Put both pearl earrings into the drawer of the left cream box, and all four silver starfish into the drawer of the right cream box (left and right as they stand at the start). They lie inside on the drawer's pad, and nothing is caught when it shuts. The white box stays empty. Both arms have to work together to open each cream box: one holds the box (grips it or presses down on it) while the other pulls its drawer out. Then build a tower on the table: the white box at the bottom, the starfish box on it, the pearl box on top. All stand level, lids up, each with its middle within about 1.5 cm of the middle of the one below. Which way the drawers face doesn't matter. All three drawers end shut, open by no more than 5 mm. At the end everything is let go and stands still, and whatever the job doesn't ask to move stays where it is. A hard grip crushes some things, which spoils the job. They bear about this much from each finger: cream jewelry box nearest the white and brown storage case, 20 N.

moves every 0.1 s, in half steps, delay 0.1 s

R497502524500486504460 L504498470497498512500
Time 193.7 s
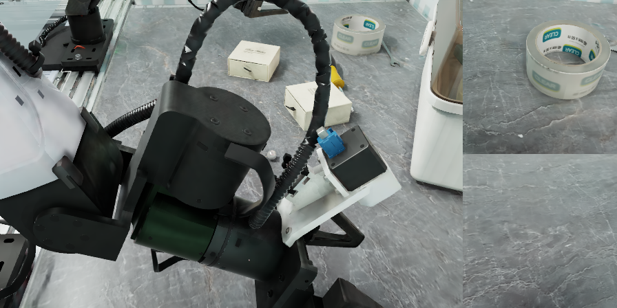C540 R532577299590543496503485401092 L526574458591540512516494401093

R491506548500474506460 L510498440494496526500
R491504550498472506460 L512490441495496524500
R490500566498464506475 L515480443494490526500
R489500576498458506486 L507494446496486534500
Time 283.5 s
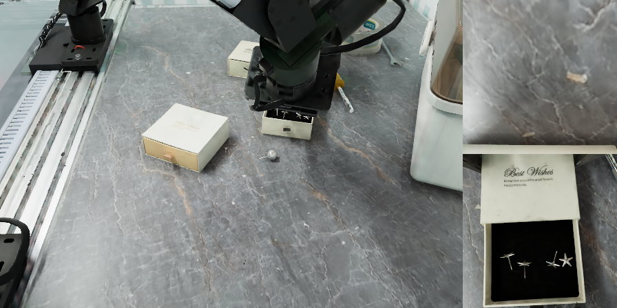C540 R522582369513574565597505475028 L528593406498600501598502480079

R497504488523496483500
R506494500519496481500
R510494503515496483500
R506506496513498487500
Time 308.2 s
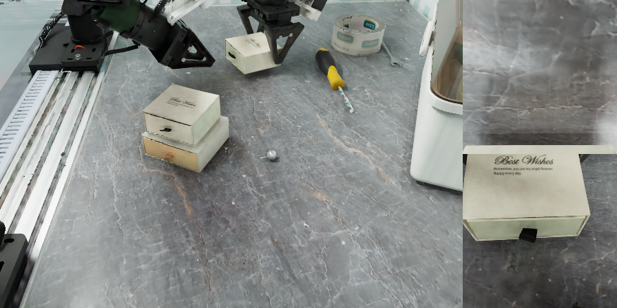C540 R490585415570564532543497410028 L518590433498600501546502411079

L504520494
L506514496
L506508496
L506502496
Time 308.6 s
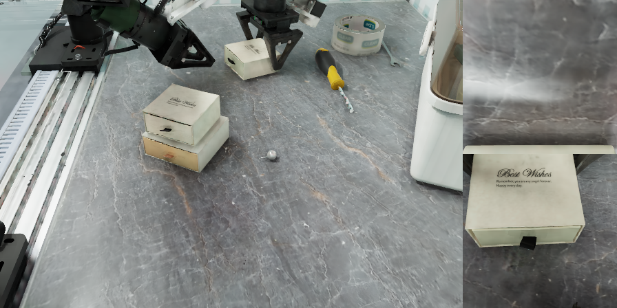C540 R490585415570564532543497410028 L518593433497600501546502411079

L506500496
L504500496
L504500496
L502500496
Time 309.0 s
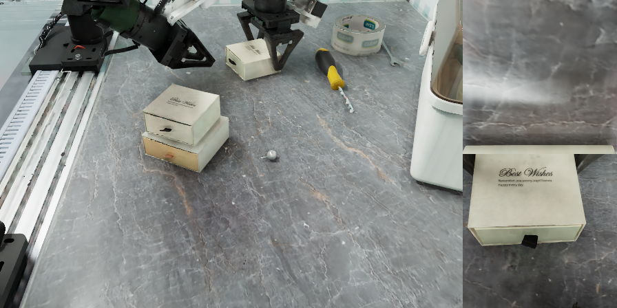C540 R490585415570564532543497410028 L518593433498600501546502411079

hold
hold
hold
hold
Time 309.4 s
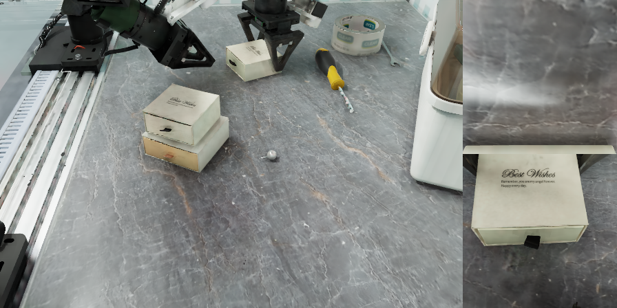C540 R490586415570564532543497410028 L518593432499600501546502411079

R519508511500498502500
R533514520
R540518526
R537502526
R532490528504496498500
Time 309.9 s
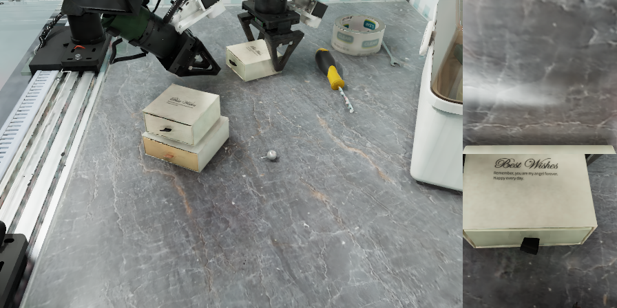C540 R493591416569566530544495410028 L518593432499600501546502411079

R526482530506496498500
R526484530506496498500
R529490526506498498500
R527490522
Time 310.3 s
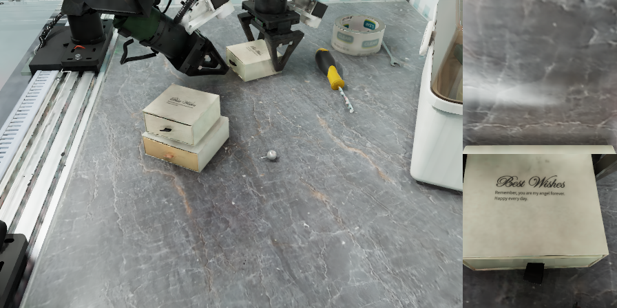C540 R496591418568566532545496411028 L518593432499600501546502411079

R525490522
R523488523
R523486523
R519484521
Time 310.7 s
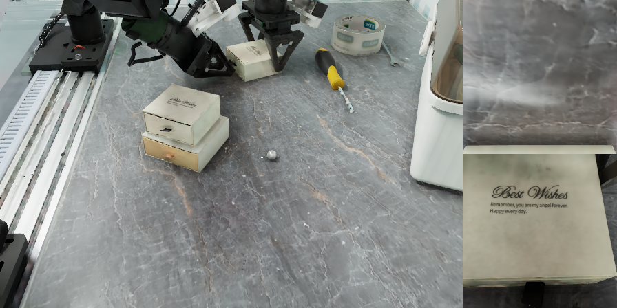C540 R499593420568566532545496411028 L518593432499600501546502411079

R515484517
R513482515
R511482513
R511484513
R511482513
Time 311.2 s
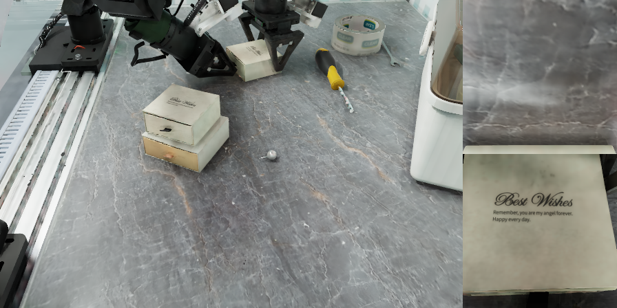C540 R499593421568566532545496411028 L518593432499600501546502411079

R511486511
R506492506
hold
hold
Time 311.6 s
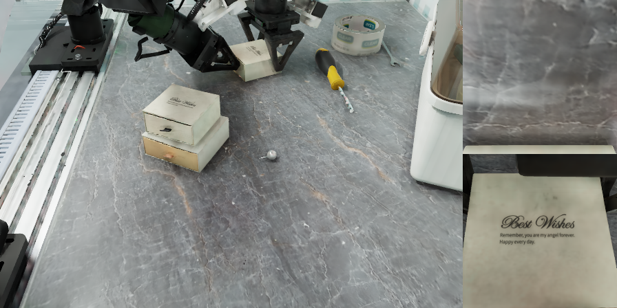C540 R501591422569564533545498411028 L518593432499600501546502411079

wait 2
R500500500500500500495
R500500500500500500495
R500498500500500500495
R500500500500500500495
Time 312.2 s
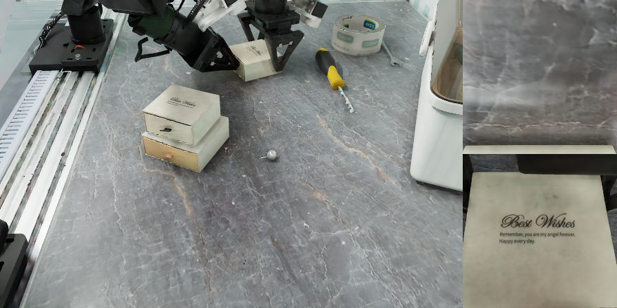C540 R501591422569565533545498411023 L518593432499600501546502411079

R500498500500500500495
R500500500500500500495
R500500500500500500495
R500500500500500500495
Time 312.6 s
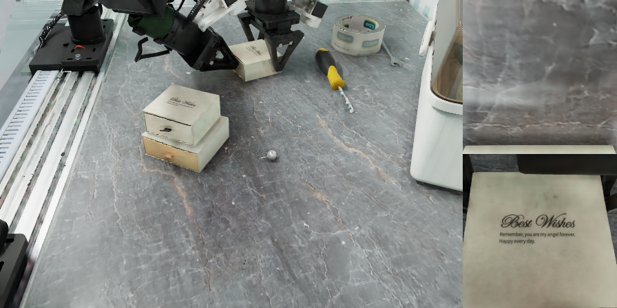C540 R501591422569565533545498411015 L518593432499600501545502411079

R500498500500500500495
R498498500
R498498502
R500498500
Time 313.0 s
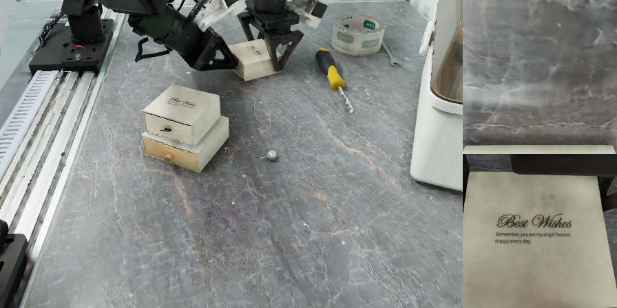C540 R501591422569565533545498411011 L518593433498600502545502411079

R500498500
R475498488
R457500479
R448500469
R450498471
R454496471
R457496475
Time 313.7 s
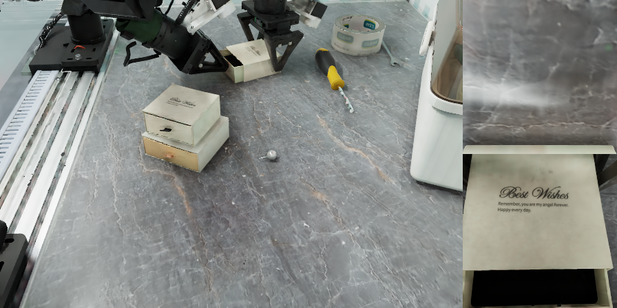C540 R496591420570564533545497411011 L518593433498600502545502411079

R456496473
R459496476
R463496478
R465496478
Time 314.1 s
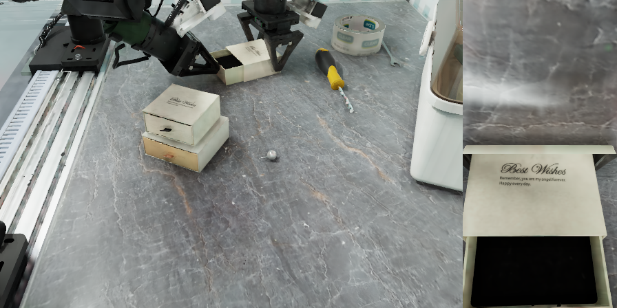C540 R493591418570563533545496411011 L518593433498600502545502411079

R465496478
R465496478
R469494480
R475494482
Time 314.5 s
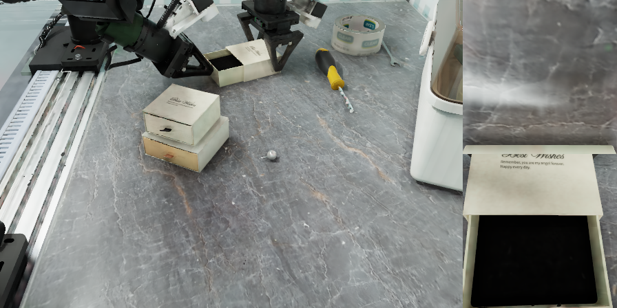C540 R490591416570563533545496411011 L518593433498600502545502411079

R479494485
R481494487
R481494487
R487494489
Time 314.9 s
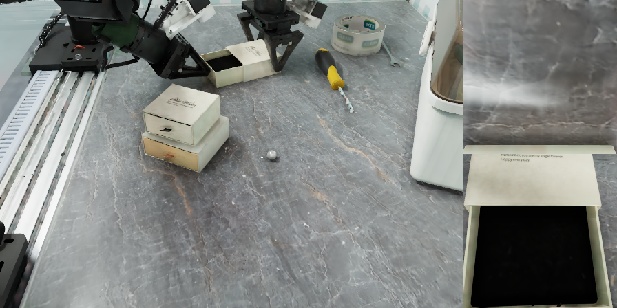C540 R488591415570564533545497411011 L518593433498600502545502411079

R492494494
R498496498
hold
L502498502
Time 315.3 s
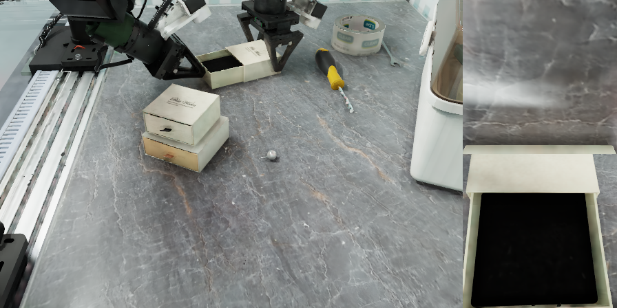C540 R487591414569565532545497411011 L518593432498600501545501411079

R502496500
R502496502
R502496502
R502498502
R502498502
R502498502
hold
hold
R502498502
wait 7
R502498502500500500525
R502498502500500498525
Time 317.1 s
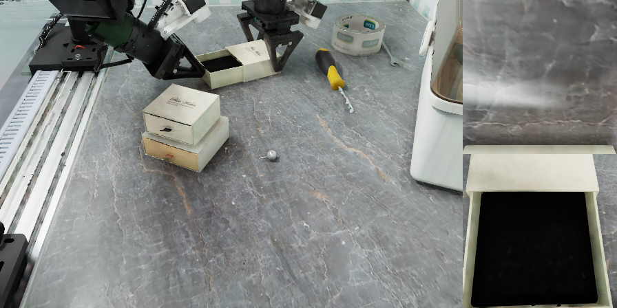C540 R486591414569565533545497411022 L518593432498600501546502411079

R502498500500500498513
hold
hold
hold
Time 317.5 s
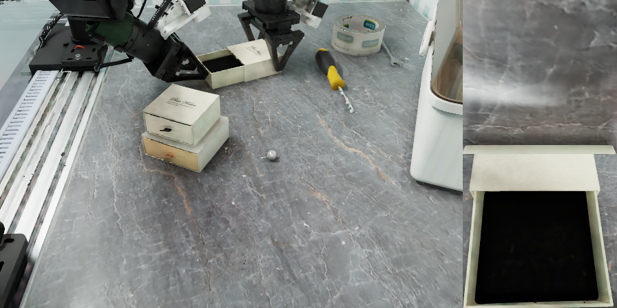C540 R487591415569564533545498411035 L518593433499600502546502411079

R479462487
R456424473
R445436447494506506487
R447472423489512511487
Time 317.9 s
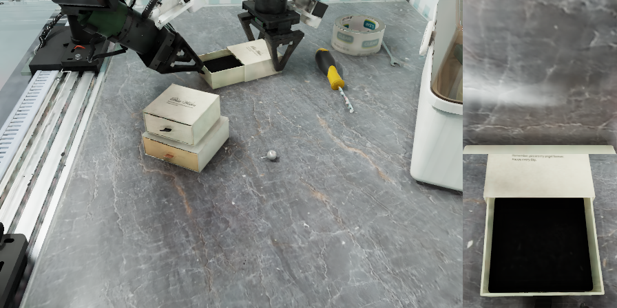C540 R483583414568564536546500411032 L518593433499600502546502411079

R465522412483516515493
R472556398475518517500
R470554400477518517500
R465536410483516515500
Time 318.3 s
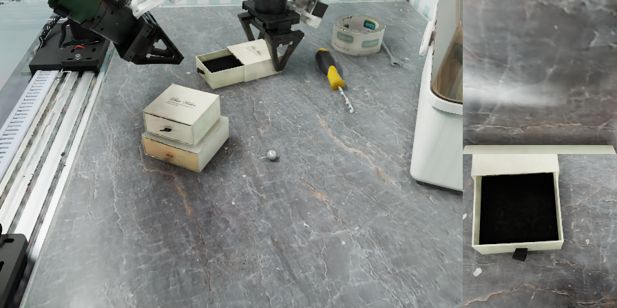C540 R477581405566569530541501409023 L518593433499600502546502411079

R472520438489512511500
R477522447489510511500
R479528451489508511500
R477534447485508511500
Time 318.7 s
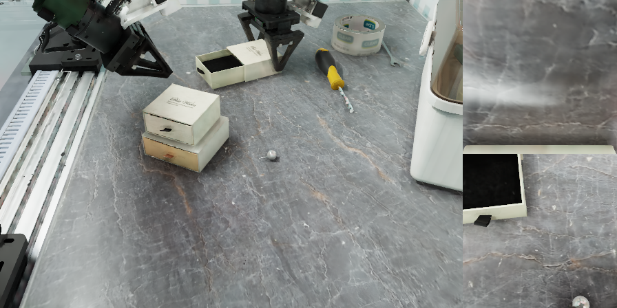C540 R474582396564573525535501406023 L518593432499600501546502411079

R479530451487506509500
R481524457487506509500
R482524459490506507500
R484522461490506507500
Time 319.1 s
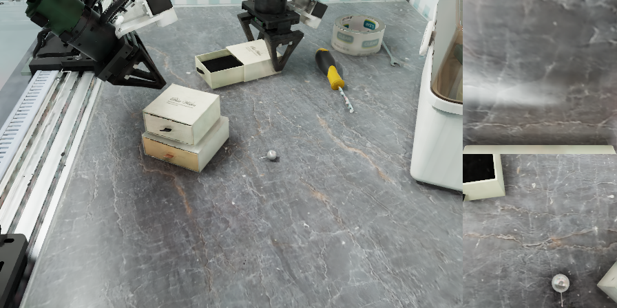C540 R472583393562575522533501405023 L518593432498600501546502411079

R484524461488504507500
R484524461488504507500
R486520467488504507500
R488518471488502505500
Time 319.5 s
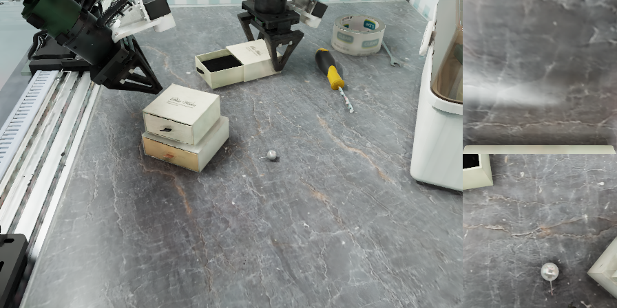C540 R470584390561577520530501405023 L518593432499600501546502411079

R489518475490502503500
R491516477490500503500
R491516479490500501500
R491516479490500501500
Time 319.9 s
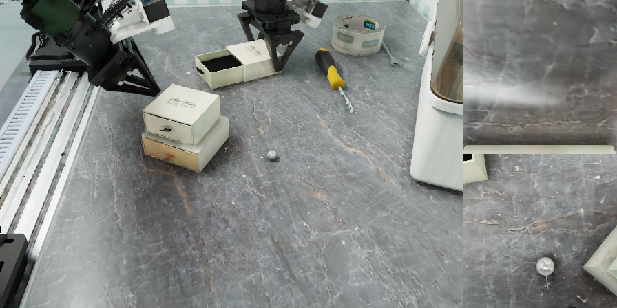C540 R470585389560577519530501405023 L518593432499600501546502411079

R493514482490500501500
R497510486492500502500
R501508490
R500506494
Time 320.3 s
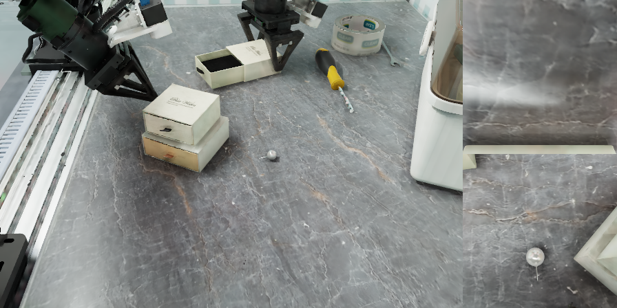C540 R469586387560578517530497405023 L518593432499600501546502411079

R500504498
hold
hold
hold
